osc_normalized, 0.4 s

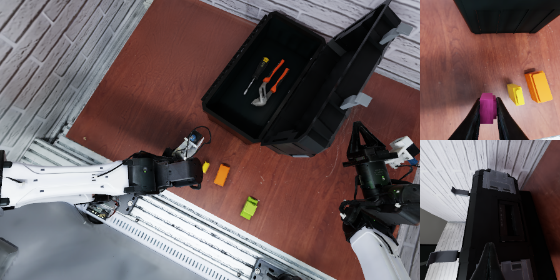R 434 -245 228, 83 56 -2, -2 0 -100, 0. L 203 111 60, 49 -9 -87, -17 -99 0, 23. Camera 143 3 754, 20 10 -97, 44 -90 -1

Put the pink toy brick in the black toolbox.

[0.000, 0.000, 0.000, 0.000, 0.000, 0.000, 1.00, -0.003, 0.002, 0.001, 0.000, 0.000, 0.000, 1.00]
